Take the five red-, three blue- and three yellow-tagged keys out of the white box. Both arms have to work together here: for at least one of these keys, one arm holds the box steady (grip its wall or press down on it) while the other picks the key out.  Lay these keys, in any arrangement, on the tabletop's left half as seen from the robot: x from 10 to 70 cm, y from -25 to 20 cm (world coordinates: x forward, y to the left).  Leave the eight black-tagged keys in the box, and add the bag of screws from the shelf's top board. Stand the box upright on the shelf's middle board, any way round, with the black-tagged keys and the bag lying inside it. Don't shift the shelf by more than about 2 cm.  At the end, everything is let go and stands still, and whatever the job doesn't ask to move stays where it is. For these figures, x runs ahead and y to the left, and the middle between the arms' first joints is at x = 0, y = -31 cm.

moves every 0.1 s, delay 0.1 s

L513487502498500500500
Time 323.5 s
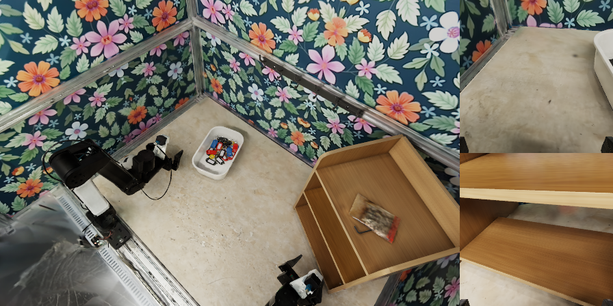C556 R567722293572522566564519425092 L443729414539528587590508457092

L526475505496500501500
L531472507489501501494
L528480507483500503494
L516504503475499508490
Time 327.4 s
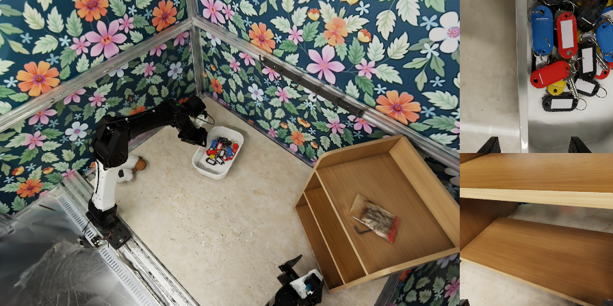C556 R567722293572522566564519425092 L472732416528596507588478459047

L504533505503501498500
L504526505503501498500
L502518504
L502508503502500499494
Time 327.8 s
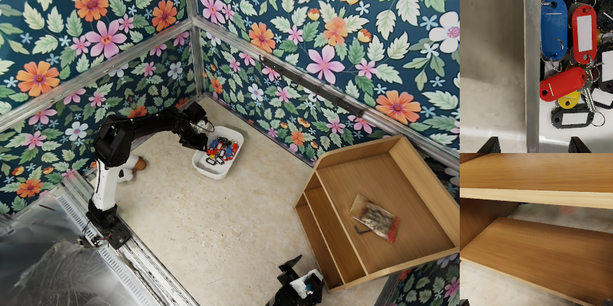C556 R567722293572522566564519425092 L472740417528596508588477459047

L502504502502500499494
L500504501501500500488
L499505500501500500488
L499505499501501501488
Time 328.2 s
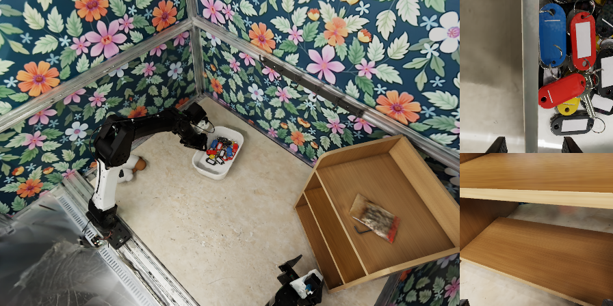C556 R567722293572522566564519425092 L473740418530595509588477458034

L499504499500500501488
L500501500501500500488
L500500500500500500488
L500500500500500500490
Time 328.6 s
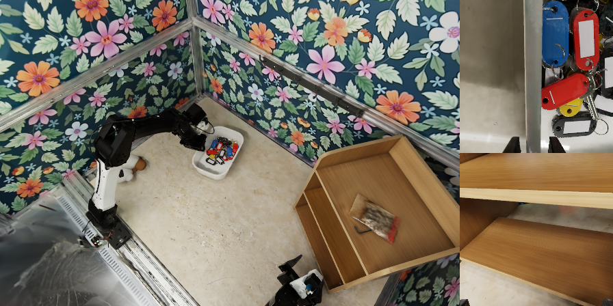C556 R567722293572522566564519425092 L473741417530595509588477458016

L500499500500500500492
L500499500500500501495
L500499500500500501495
L500499500500500500495
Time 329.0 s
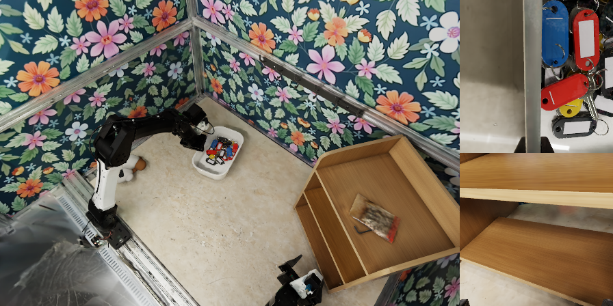C556 R567722293572522566564519425092 L473741417530595509588477458006

hold
L500499500500500500504
hold
R488499508496492493495
R475498515491484486495
R464497522488477480493 L497499489500508501500
R459495525487473476495 L494500479500515501500
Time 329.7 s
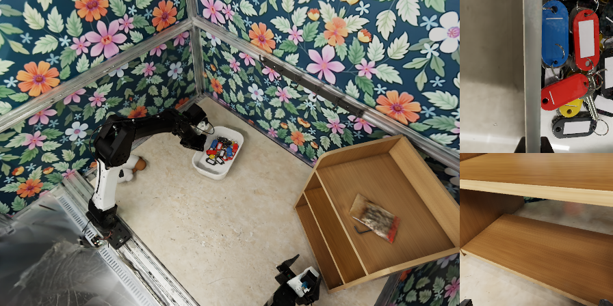C556 R563723295568521570570511429087 L473741417530595509588477458006

R459492527487472474493 L490500469500522501500
R458491527487471472495 L487500463500526501500
R457491527486471472493 L487499458499528501500
R456491525486471472495 L490499456498529500500
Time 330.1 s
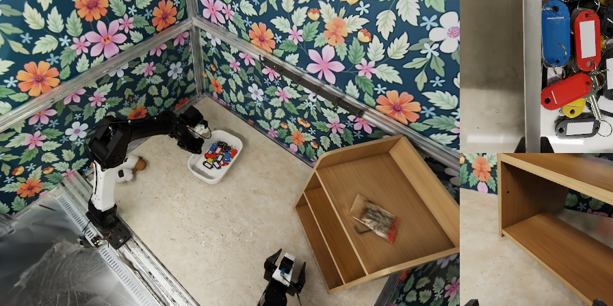C556 R551722303551519584586486451078 L470741413530595508581479445006

R456493524486471472493 L491499454498530500500
R457498524485471473495 L492499452497530500500
R458501525483471474493 L491499451497531500500
R457501525483471475495 L490499451496530500500
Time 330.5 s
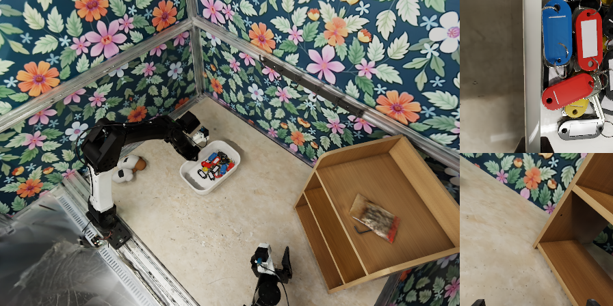C556 R539719310531519593588457480070 L467741404530595502566481427006

R456502524483471475493 L489498450496530500500
R456507522482472475495 L489498450496530500500
R457510520481472476493 L491498460495523499500
R457509519481472476495 L494498470495516499500
